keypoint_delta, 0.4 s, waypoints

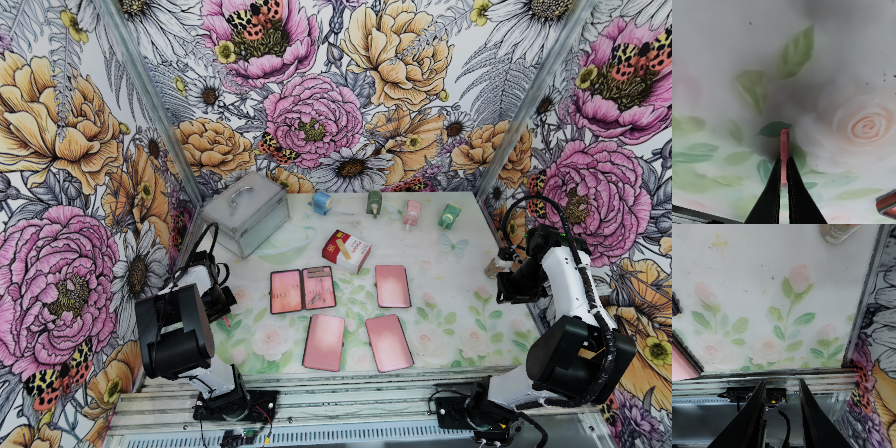R 470 731 359, 0 100 -1, 100 0 -2, 33. L -321 872 369, -1 100 1, 81 0 59, 7. Camera 885, 2 76 64, 100 -2 0

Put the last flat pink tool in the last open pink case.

R500500500504500501495499501 L507459495498499496507500503
